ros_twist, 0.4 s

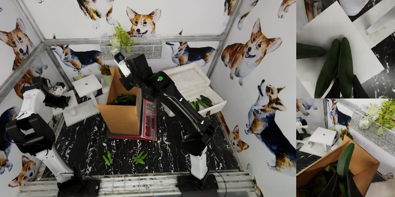R 391 45 426, 74 51 -44, 63 -75 21, 15. L 426 456 180, 40 -5 -92, -11 -99 1, 23. Camera -122 -47 854, 65 -2 -76, -4 -100 -1

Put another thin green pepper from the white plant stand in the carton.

right_twist: {linear: {x: 0.002, y: 0.001, z: 0.002}, angular: {x: 0.00, y: 0.00, z: -0.01}}
right_gripper: {position: 0.012}
left_twist: {linear: {x: 0.000, y: 0.000, z: 0.000}, angular: {x: 0.00, y: 0.00, z: 0.00}}
left_gripper: {position: 0.019}
